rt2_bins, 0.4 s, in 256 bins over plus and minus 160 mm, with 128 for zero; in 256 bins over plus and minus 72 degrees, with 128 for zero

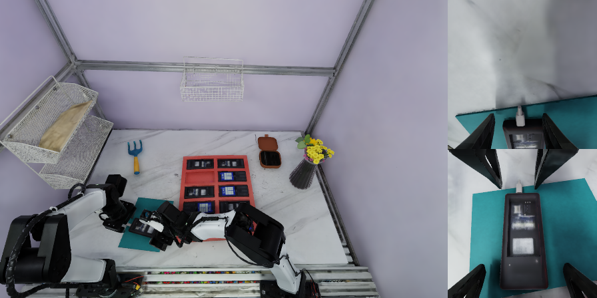R 186 184 29, 15 67 -72, 98 -22 -1, 88. L 207 316 25, -1 -1 -100, 97 -25 -1, 54. Camera -98 -54 862, 65 0 -76, 3 -100 3

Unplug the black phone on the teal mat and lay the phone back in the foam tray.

0 128 128 127 128 128 128 18 127 123 127 143 125 128 106
